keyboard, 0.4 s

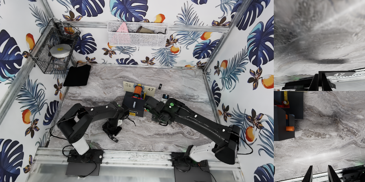R 147 737 327, 8 93 35, 97 1 -23, 25. L -147 901 269, -19 93 -32, 86 0 -51, 5. Camera 936, 2 83 56, 100 -2 0

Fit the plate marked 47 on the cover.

L> r1 w1 x5
